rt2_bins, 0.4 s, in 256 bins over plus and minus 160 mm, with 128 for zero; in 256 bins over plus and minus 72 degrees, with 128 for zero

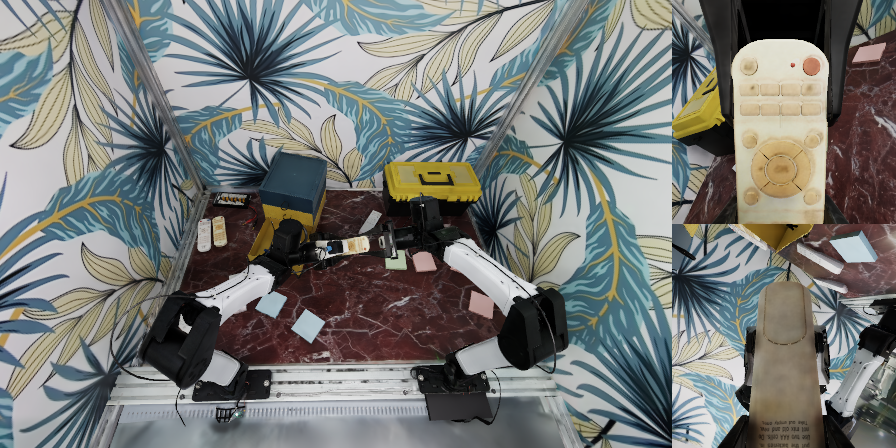R 294 -44 263, 2 95 -30, -86 -14 -49, 44. L 309 4 223, 31 -91 -26, -86 -15 -49, 44. Camera -113 76 901, 60 -6 -80, -3 -100 5

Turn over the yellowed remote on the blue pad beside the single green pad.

0 128 128 127 128 128 128 255 119 139 123 130 133 127 75
